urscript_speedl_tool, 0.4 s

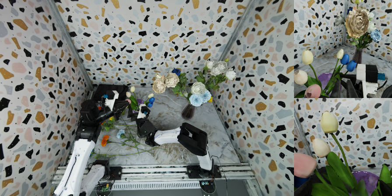R -57 624 459, -25 -20 95, 92 26 30, 90. L -103 509 392, 80 7 60, 60 -10 -79, 6. Camera 881, 1 76 64, 100 -1 0

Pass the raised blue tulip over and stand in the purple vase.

speedl(in_tool([0.002, 0.112, -0.026, 0.00, -0.03, -0.02]), a=5) # right
rq_move(0) # right
speedl(in_tool([-0.063, -0.004, 0.086, -0.04, 0.03, -0.06]), a=5) # left
rq_move(240) # left
